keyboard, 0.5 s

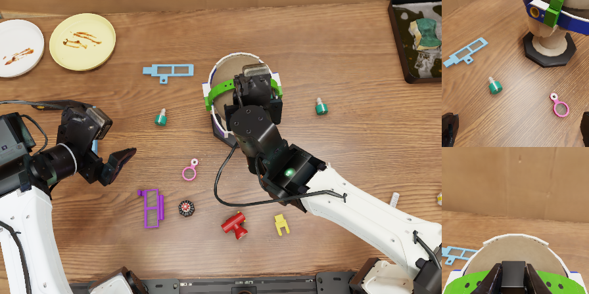R 29 638 354, -14 27 95, 99 -1 15, 17. L -225 664 250, 55 58 60, 73 0 -68, 89. Camera 888, -3 94 33, 100 3 0

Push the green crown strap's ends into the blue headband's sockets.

R> r23 w1 i2 e1 j3 z30 L> x1
